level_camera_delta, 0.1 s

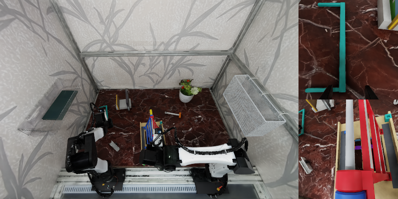R 5 701 251, -26 68 68, 96 28 8, 7. L -336 838 471, -15 72 67, 96 -4 26, 41. Camera 888, -1 77 64, 100 1 0

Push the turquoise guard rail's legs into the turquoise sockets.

R500500500500500500493 L493498500502498505501
